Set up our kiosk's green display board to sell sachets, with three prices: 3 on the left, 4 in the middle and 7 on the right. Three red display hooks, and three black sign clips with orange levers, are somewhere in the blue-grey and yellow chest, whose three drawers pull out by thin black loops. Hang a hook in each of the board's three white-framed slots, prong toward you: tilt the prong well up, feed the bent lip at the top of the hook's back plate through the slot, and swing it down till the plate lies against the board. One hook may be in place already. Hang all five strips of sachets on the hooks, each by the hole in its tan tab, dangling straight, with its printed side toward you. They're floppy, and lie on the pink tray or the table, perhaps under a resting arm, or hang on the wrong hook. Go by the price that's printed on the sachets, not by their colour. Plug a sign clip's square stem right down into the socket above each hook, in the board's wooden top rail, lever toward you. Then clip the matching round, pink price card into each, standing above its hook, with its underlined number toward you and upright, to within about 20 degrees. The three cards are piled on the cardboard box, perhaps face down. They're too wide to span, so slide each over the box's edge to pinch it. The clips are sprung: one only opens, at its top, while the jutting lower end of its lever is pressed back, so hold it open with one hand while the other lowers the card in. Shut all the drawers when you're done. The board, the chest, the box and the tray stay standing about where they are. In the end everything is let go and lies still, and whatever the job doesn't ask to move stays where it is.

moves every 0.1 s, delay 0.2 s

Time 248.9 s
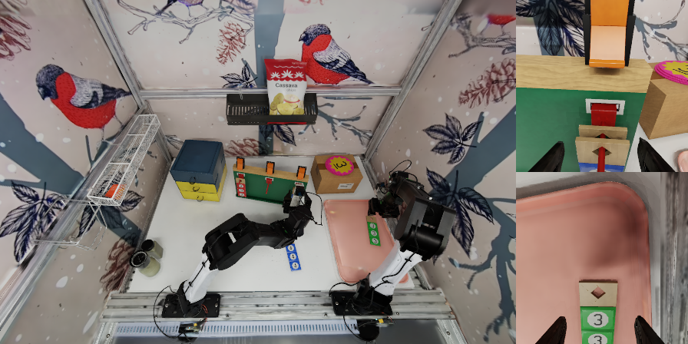C550 R631713359502600508598499481059 L541684373517512598599498483060

hold
L498501485498503502500
L496502470497505503500
L488510454491506505500
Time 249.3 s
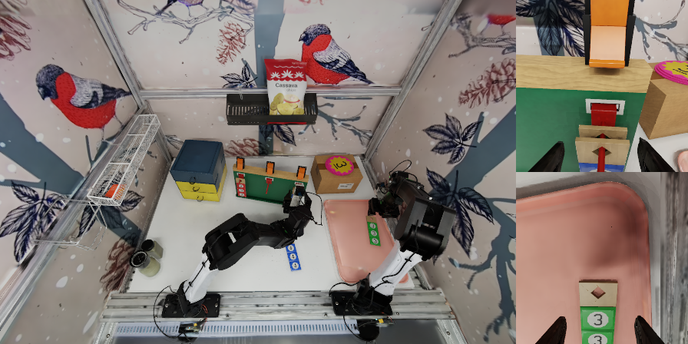C550 R631713359502600508598499481059 L541684373517512598599498483060

L484509444487505505500
L481512448481500503500
L477522456475495503500
L476533463472491504500
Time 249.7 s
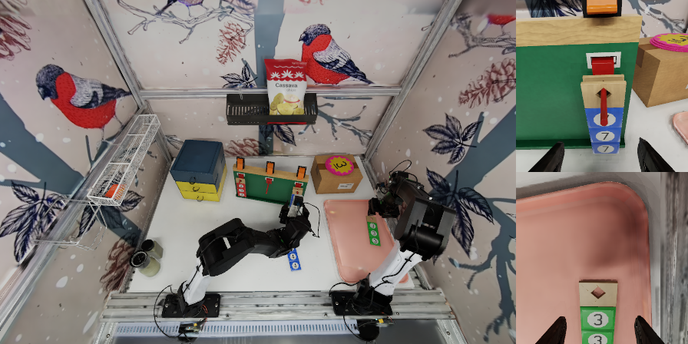C550 R631713359502600508598499481059 L538690360521522595597503478060

L476537465470490505500
L480534464468490503500
L482531459466490502500
L481535452461490503500
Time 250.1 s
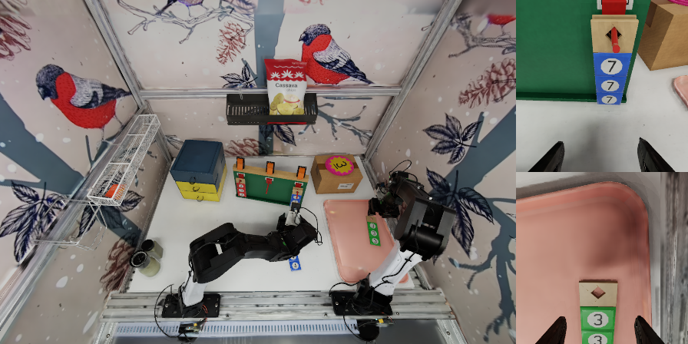C550 R631713359502600508598499481059 L534698351515546588599500483060

L478540446456489506500
L475540444450489509500
L473538444445489511500
L473527452444489511500
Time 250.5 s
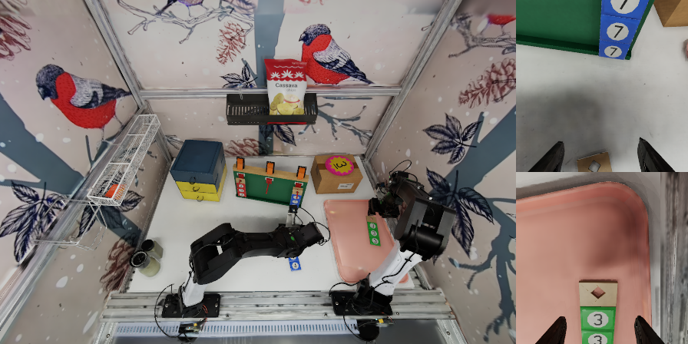C550 R631712359502600508598499481059 L534706339510576564600493494060

L474515461445488510500
L479507472453489508500
L483504477459490507500
L488505488472493506500
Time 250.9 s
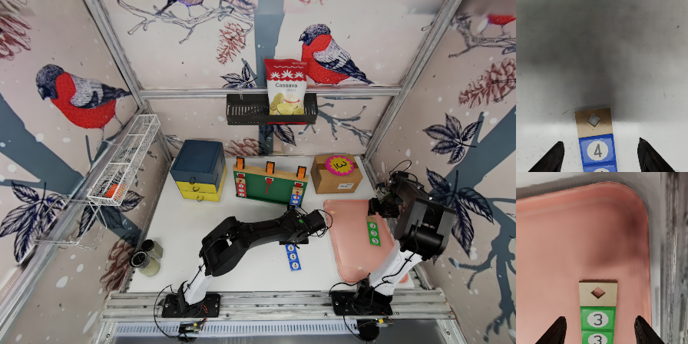C550 R631712359502600508598499481059 L534710334504596528600494505060

L494505500483494504500
L491504498490497504500
L489502494493498505500
L487500489494499505500
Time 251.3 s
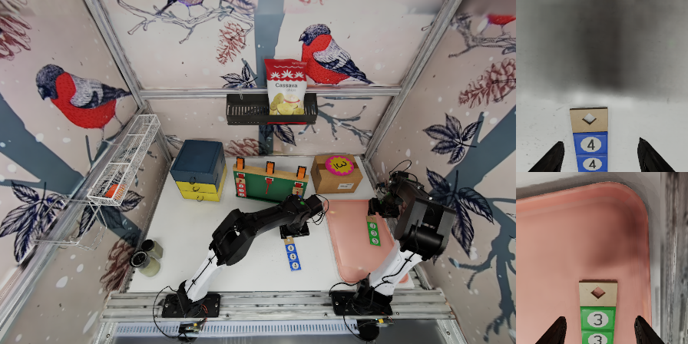C550 R631712359502600508598499481059 L535711337505600506599495514060

L488500489495500505500
L489500490495500505500
L489500490495500505500
L490500491496500505500
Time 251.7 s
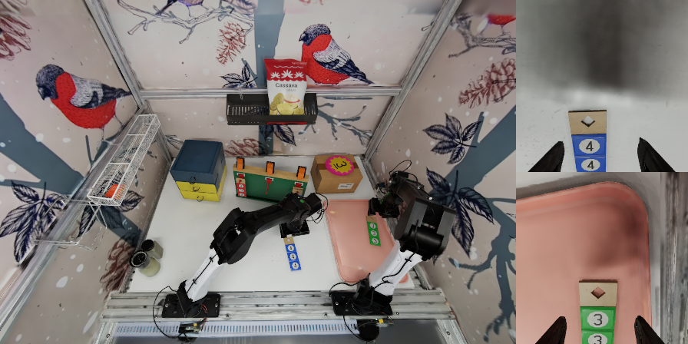C550 R631712359502600508598499481059 L535712337504600504599495515060

L492501494497500504500
L495501496
L498501498
hold
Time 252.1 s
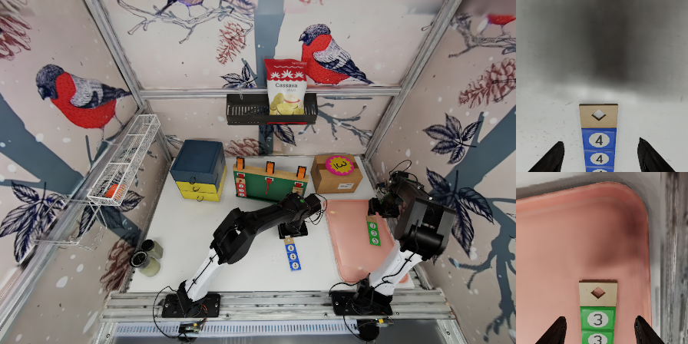C550 R631712359502600508598499481059 L532711335500600500599500515060

hold
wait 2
L505508504502500497500
L508515506503499496500
L508517506503499496500
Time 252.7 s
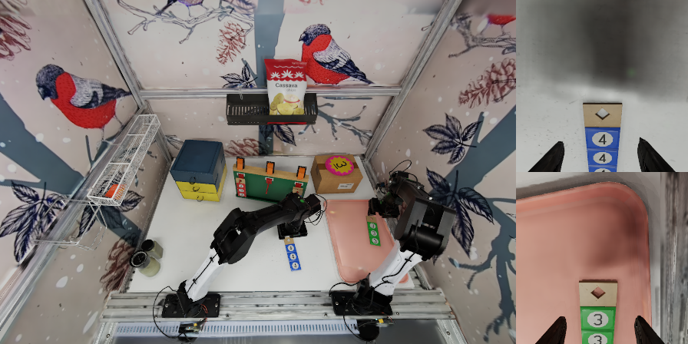C550 R631712359502600508598499481059 L532712335500600500599500515060

L505519504
L502519502
L500518501500500500500
L499515500
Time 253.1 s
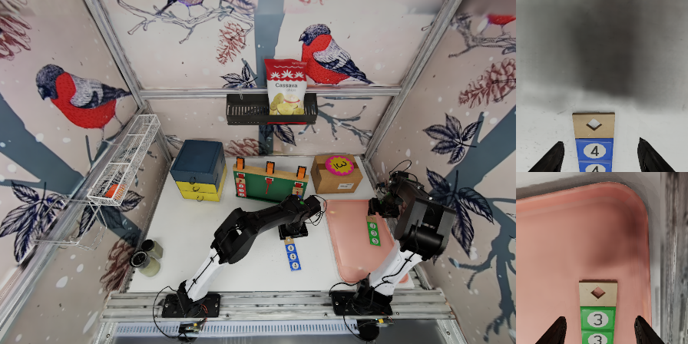C550 R631712359502600508598499481059 L534715336503600502599497515060

L498513500
L496512499500500501500
L495512498
L495512498499500502500
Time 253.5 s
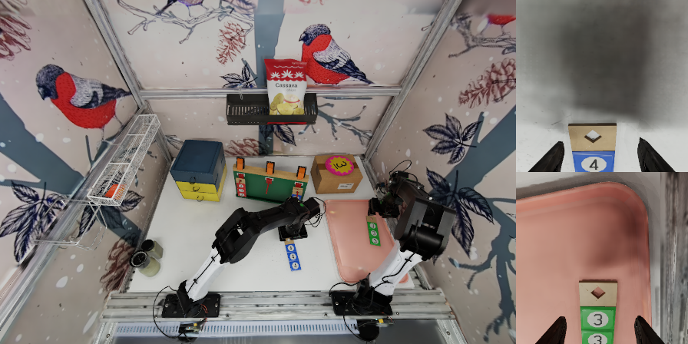C550 R631712359502600508598499481059 L533719336502600501599498515060

L495511498
L496509498
L496506499
L497505499
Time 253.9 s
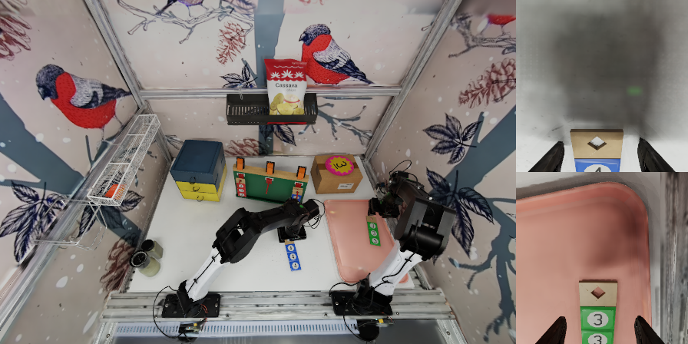C550 R631712359502600508598499481059 L533721335501600500599499515060

L497505499
L497505499
L498504500
L499502501
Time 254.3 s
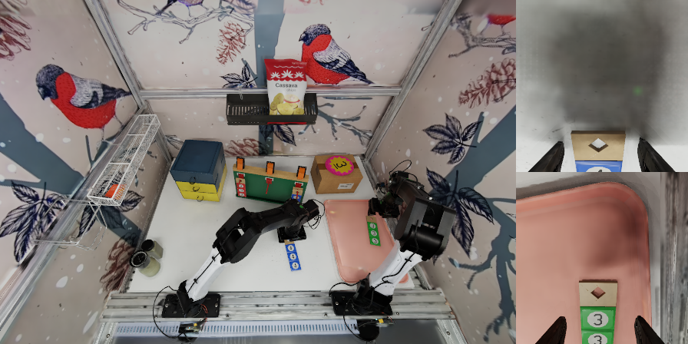C550 R631712359502600508598499481059 L532721335500600500599500515060

hold
L499501501500500500477
L499502501500500500477
L499502501500500500486
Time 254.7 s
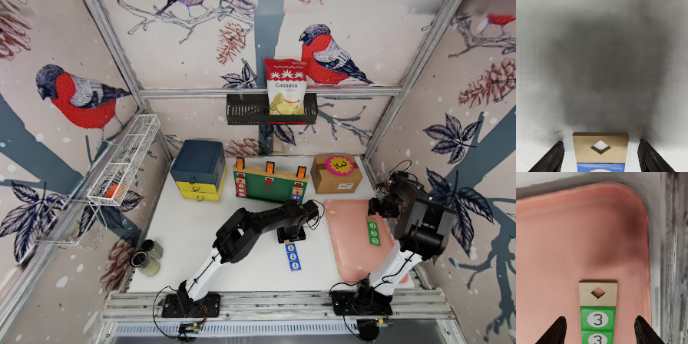C550 R631712359502600508598499481059 L532722335500600500599500515050

L499502501500500500495
L499502500500500500495
L499502500500500500495
L499501500500500500505
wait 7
L497486503511500502500
L494470506521500504500
L493449504529502505500
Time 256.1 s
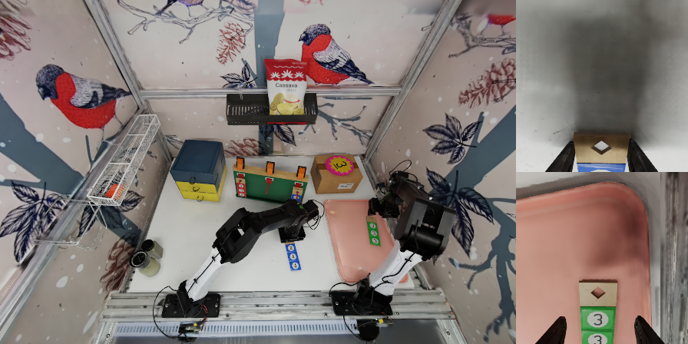C550 R631712359502600508598499481059 L532722335500600500599500515042

L495429502533503504500
L506411504537505498500
L510403506539506494500
L510408514542508491500
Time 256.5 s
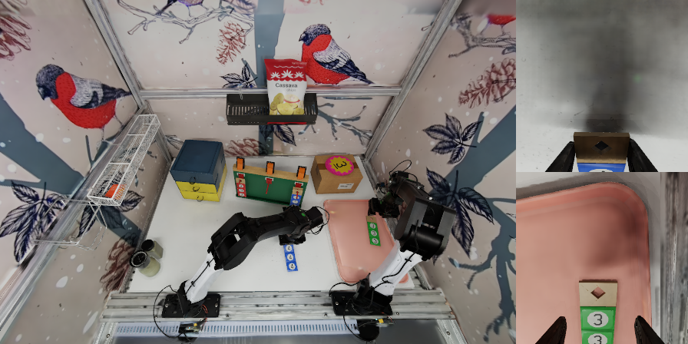C550 R631712359502600508598499481059 L530713333495598521599503511042

L509415521544509489500
L500429531545510489500
L494435537545511488500
L487444538542510489500
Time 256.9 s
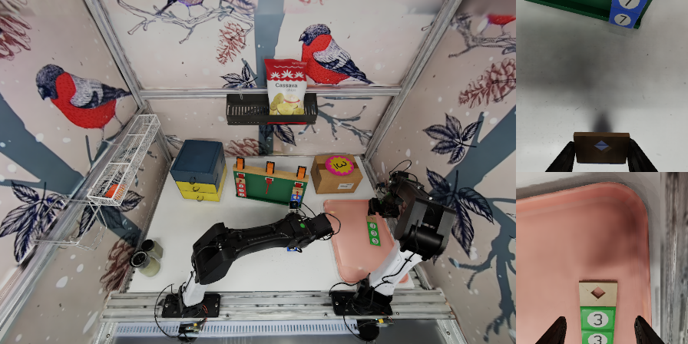C550 R631712359502600508598499481059 L533693333505584554600494500042

L486446537540509489500
L487447536537508489500
L487448532535507489500
L488447529534507488500
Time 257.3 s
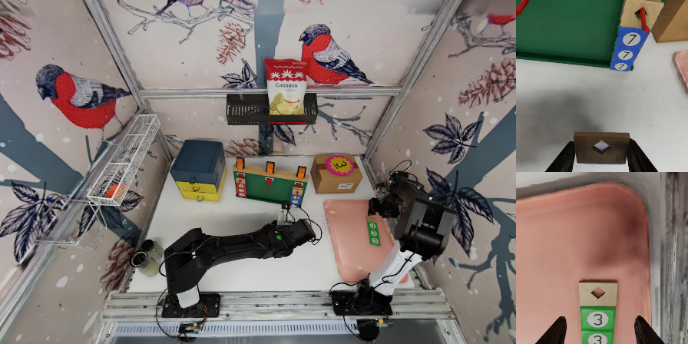C550 R631712359502600508598499481059 L524689340515563576599494485042

L488445527533507488500
L489444525533507487500
L490442523533507487500
L490444521532508487500
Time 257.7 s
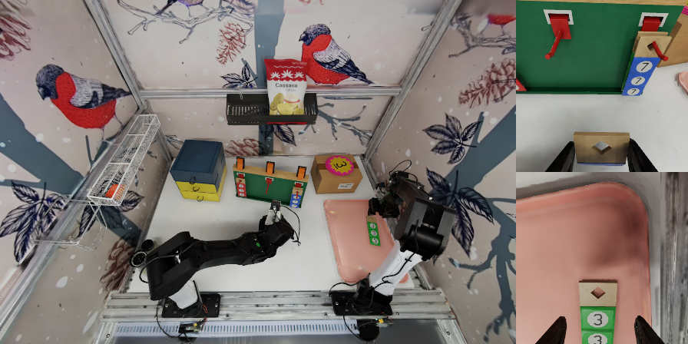C550 R631712359502600508598499481059 L516687347522544587597497476042

L490445519532508487500
L489457524526505489500
L490470528521503493500
L496485530512499496500
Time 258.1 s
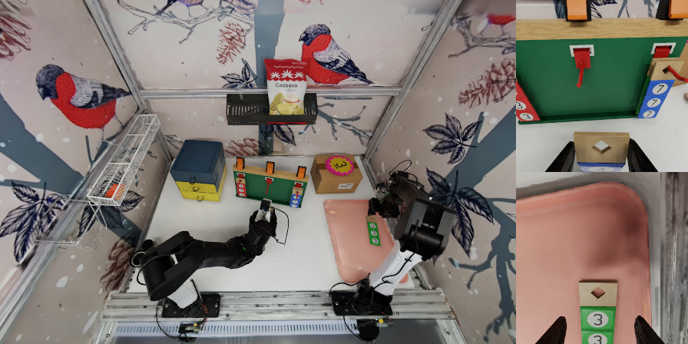C550 R631712359502600508598499481059 L508684353528524593596500472042

L501493528505497498500
L507486518504498496500
L510476512506500494500
L509474507506501494500
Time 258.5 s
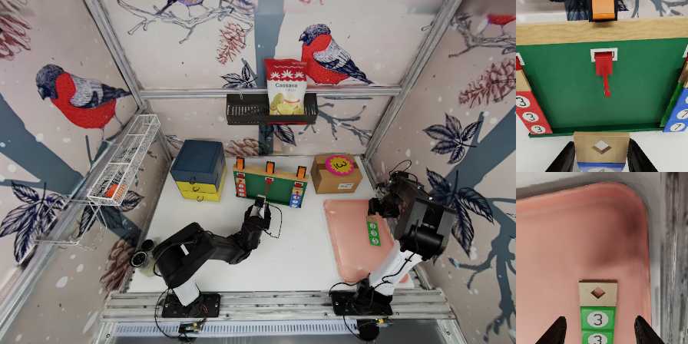C550 R631712359502600508598499481059 L503688361524520595597504475042

L508477505506501494500
L508477505506501494500
L508477505506501494500
L507478505505501495500
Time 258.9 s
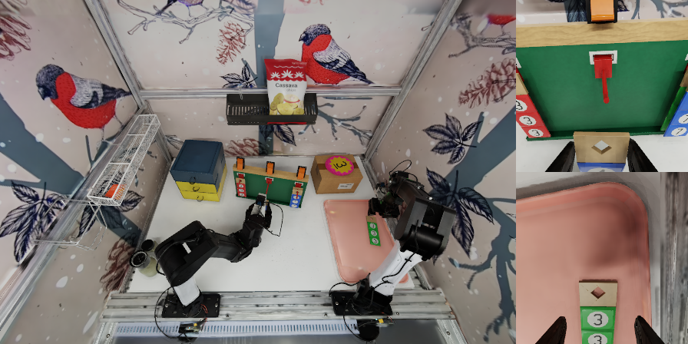C550 R631712359502600508598499481059 L504688363524519595597503475042

L505483503504501496500
L503489501503500498500
L501493500
L500495500
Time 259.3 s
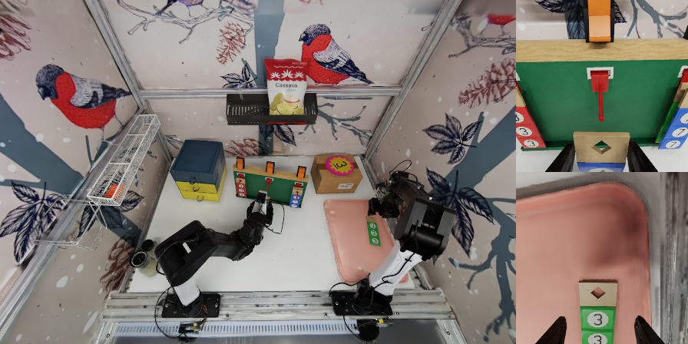C550 R631712359502600508598499481059 L506684364525515596597500475042

L500496499
L500497499
L500498499
L500498499
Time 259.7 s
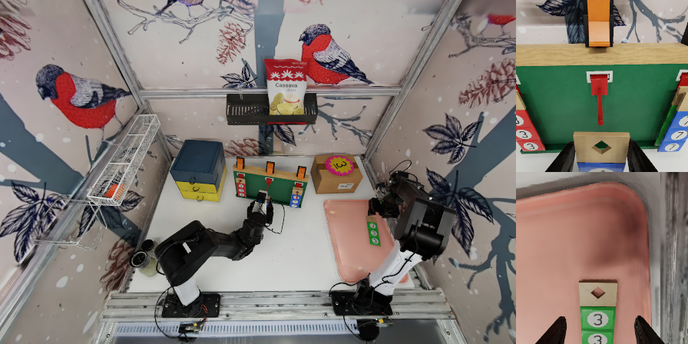C550 R631712359502600508598499481059 L506683364525514596597500475042

L500498500
L499498500
L499498500
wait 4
L500502503
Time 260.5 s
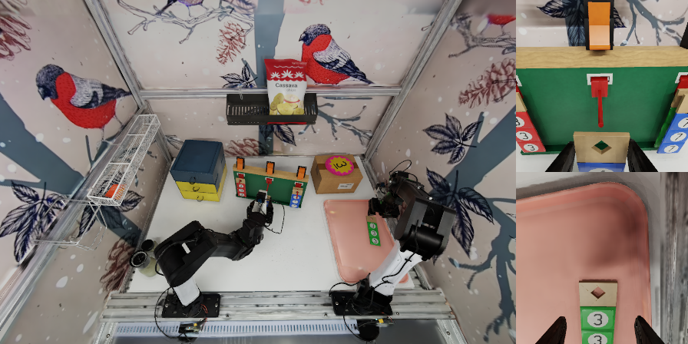C550 R631712359502600508598499481059 L506682364525513596597500475042

L501502505
L502502508
L503504510499499500500
L502507511
L502512508498499502500
L501516505497499503500
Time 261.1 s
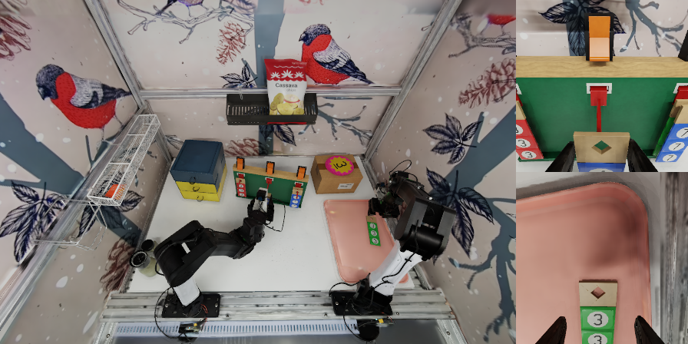C550 R631712359502600508598499481059 L507679366524511596597498476042

L500518503496500503500
L500515502497500503500
L500515502497500503500
L500515502497500503500
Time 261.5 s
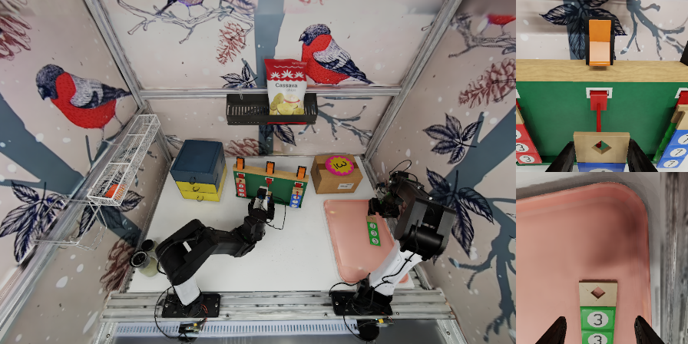C550 R631712359502600508598499481059 L507679367524510597597498476042

L500513502497500503500
L500509501
L500504501
L501502500
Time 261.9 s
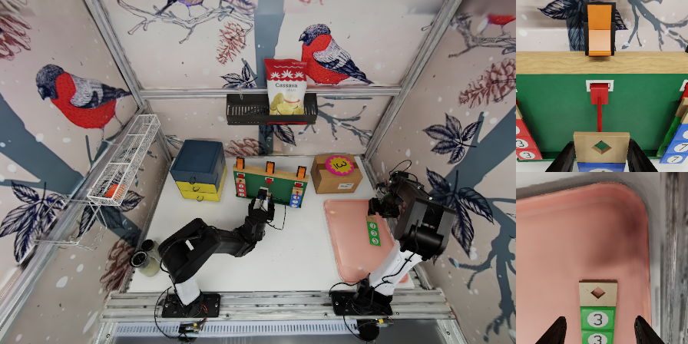C550 R631712359502600508598499481059 L507682367523513596597500476042

hold
L501502503
L502502505500499500500
L501501505
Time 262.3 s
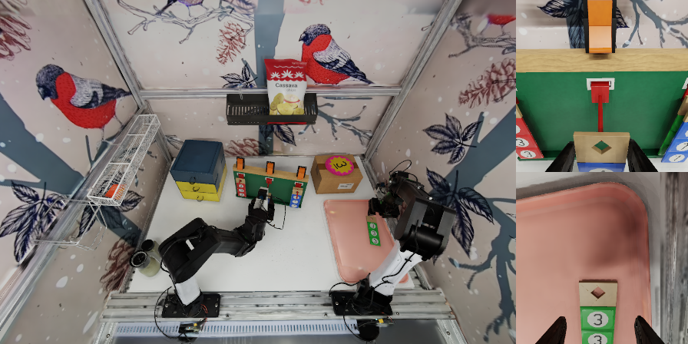C550 R631712359502600508598499481059 L507683368523514596597500477042

L501501505
L500501506
L501501506
L501501507500499499500
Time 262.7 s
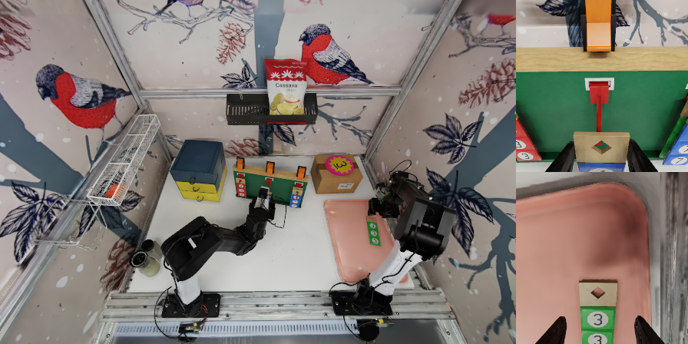C550 R631712359502600508598499481059 L507683369522514596597500477042

L502501506
L502500507501499499500
L502501507
L502500508501499499500
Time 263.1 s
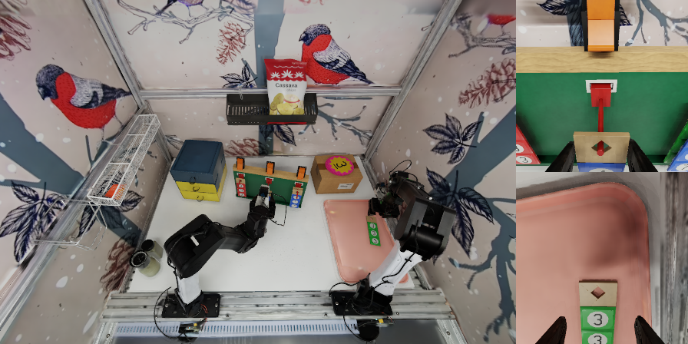C550 R631712359502600508598499481059 L508684371521514597598501478042

L502497508
L502497509501498498500
L502497506
L501499507
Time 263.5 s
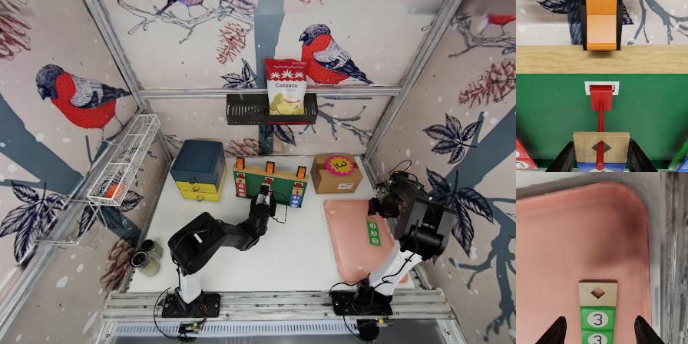C550 R631712359502600508598499481059 L508685374520514597598501480042

L501500507
L501501508501499499500
L501501509
L501501507
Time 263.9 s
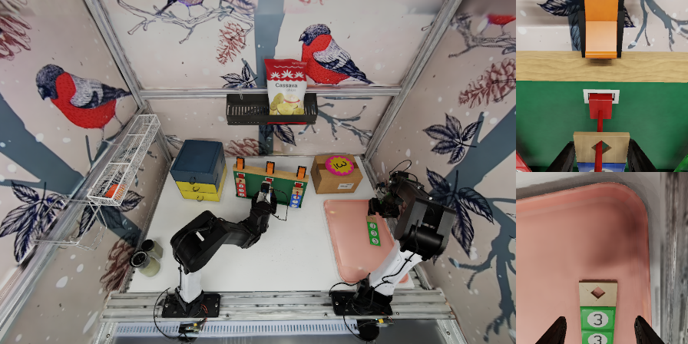C550 R631712359502600508598499481059 L509684376519513597598500481042

L501498507501499499500
L502497508501499498500
L503498509
L502500509501498499500
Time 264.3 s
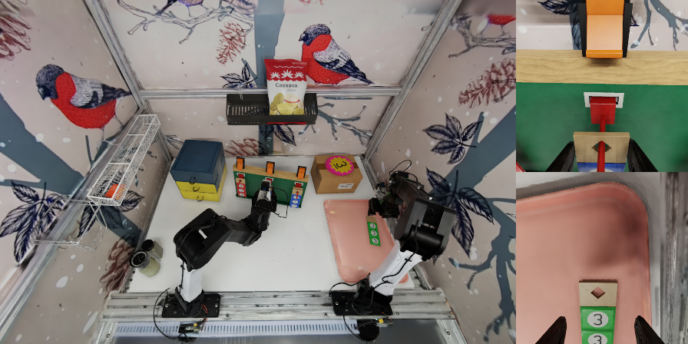C550 R631712359503600508598499481059 L509685379518513598598500482042

L501501507
L501501504
hold
hold
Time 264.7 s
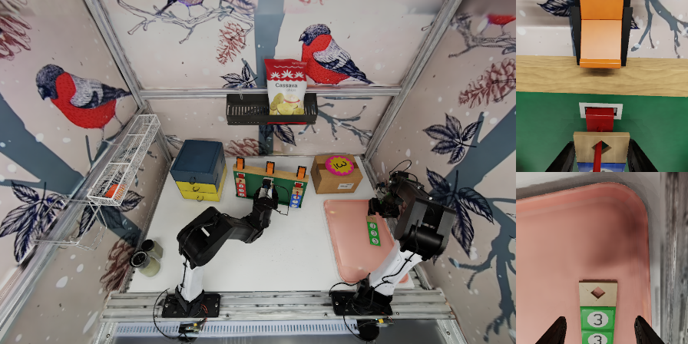C550 R631712359503600508598499481059 L510685382517512598598499483042

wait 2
R499507505502501499500
R498513510504502499500
R499515510504502499500
R496518507
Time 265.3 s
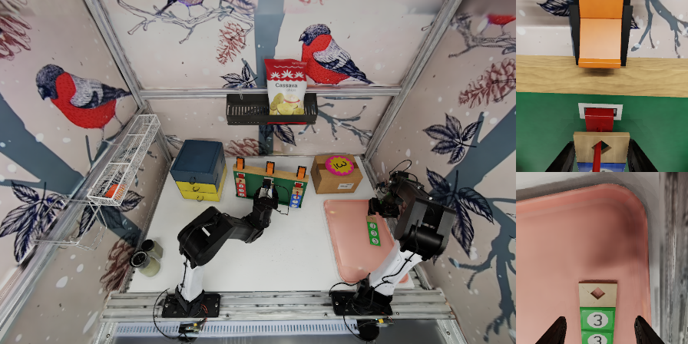C550 R632713360503599510598499480059 L510685382517512598599499483042

R495519505
R494521502499500500500
R495519500
R495519498497500501500
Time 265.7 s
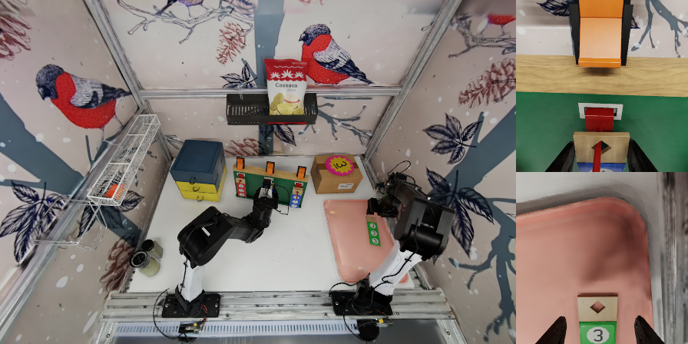C550 R631715361505599513598498479059 L510685382517512598599499483042

R495520496496500502500
R494522494495499502500
R493523492494499503500
R493522492494499503500
